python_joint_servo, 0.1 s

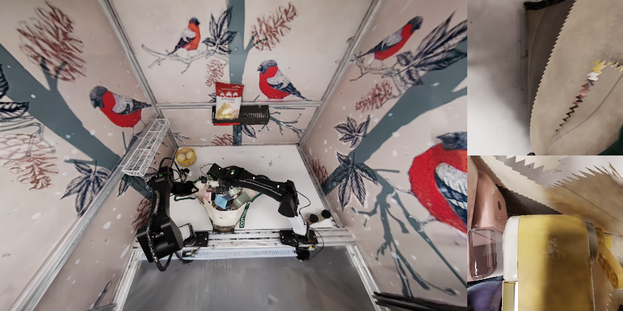R joints 65 121 117 -59 16 -31, 266 133 183, 43 26 -87, 90 -5 43, 90. L joints 20 70 58 -74 38 18, 220 275 177, 25 -55 -79, -6 -83 56, 11. Camera -120 59 884, 65 -1 -76, -2 -100 0
right.servo_j([1.130, 2.120, 2.049, -1.038, 0.288, -0.538])
right.gripper.move(0.090)
left.servo_j([0.354, 1.225, 1.011, -1.284, 0.667, 0.315])
left.gripper.move(0.011)

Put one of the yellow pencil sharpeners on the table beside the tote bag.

right.servo_j([1.114, 2.143, 2.019, -1.001, 0.285, -0.541])
right.gripper.move(0.092)
left.servo_j([0.355, 1.227, 1.012, -1.276, 0.646, 0.315])
left.gripper.move(0.005)
